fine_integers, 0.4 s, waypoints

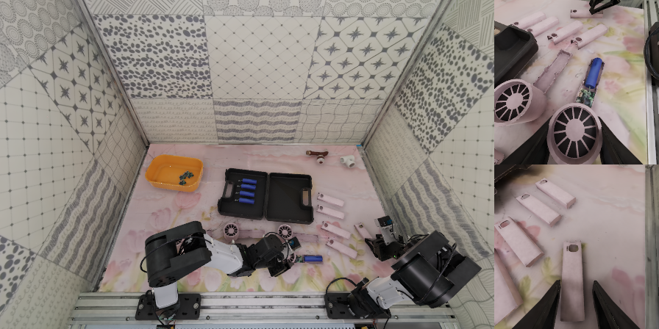R 215 -435 27, 67 21 -71, 31 -95 1, 43. L 149 -92 33, 25 -71 -65, -94 -33 0, 58. Camera -120 62 886, 64 -1 -77, -1 -100 1
21481,-43492,2671,-27744,-4396,-11396,4312,14885,-9166,3251,20336,-14374,9293,5760

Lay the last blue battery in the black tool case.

20812,-41202,6757,-26878,-6052,-11040,4508,14854,-9127,3252,20257,-14276,9300,4030
